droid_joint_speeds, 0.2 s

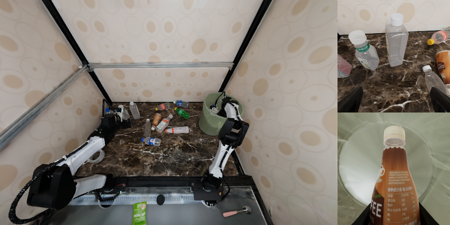R joints -22 129 116 -69 -3 -42, 438 -471 89, 13 0 -99, 35 -94 5, 56. L joints -5 75 43 1 0 0, 396 264 178, 86 -9 -50, -11 -99 0, 94. Camera -59 -59 799, 64 -1 -77, -1 -100 1

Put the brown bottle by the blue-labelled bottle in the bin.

[0.02, -0.01, -0.13, 0.09, 0.04, -0.02, 0.84, 0.00, 0.00, 0.00, 0.00, 0.00, 0.00, 0.00]
